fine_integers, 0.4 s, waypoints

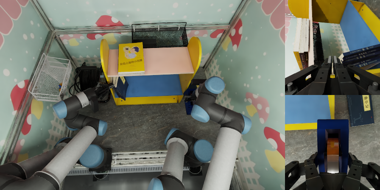R 281 -283 275, 22 -1 -97, -5 -100 -1, 55. L 352 200 359, 62 -73 -27, -22 17 -96, 4. Camera -103 46 1075, 48 -3 -88, -4 -100 1
28149,-28302,27549,31201,-858,3532,5540,35204,20015,35869,-8331,20827,-16069,385

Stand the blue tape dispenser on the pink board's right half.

27795,-20876,42112,31209,-189,3642,1542,35199,20011,35857,-8330,20826,-16069,376
